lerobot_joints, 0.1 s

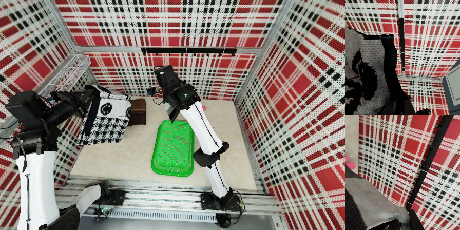R joints 44 126 165 -70 42 -85, 439 -49 447, 92 -5 -39, 39 25 89, 9. L joints 17 58 85 -34 41 -86, 296 277 497, 91 -41 -11, 10 -3 99, 9. Camera -90 -62 862, 62 3 -79, 4 -100 0
{"right_j1.pos": 43.8, "right_j2.pos": 125.7, "right_j3.pos": 165.3, "right_j4.pos": -70.0, "right_j5.pos": 41.7, "right_j6.pos": -84.9, "right_grip.pos": 10, "left_j1.pos": 16.7, "left_j2.pos": 58.4, "left_j3.pos": 84.9, "left_j4.pos": -33.9, "left_j5.pos": 40.9, "left_j6.pos": -86.4, "left_grip.pos": 10}

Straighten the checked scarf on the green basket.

{"right_j1.pos": 43.8, "right_j2.pos": 125.7, "right_j3.pos": 165.3, "right_j4.pos": -70.0, "right_j5.pos": 41.7, "right_j6.pos": -84.9, "right_grip.pos": 0, "left_j1.pos": 16.7, "left_j2.pos": 58.4, "left_j3.pos": 84.9, "left_j4.pos": -33.9, "left_j5.pos": 40.9, "left_j6.pos": -86.4, "left_grip.pos": 0}
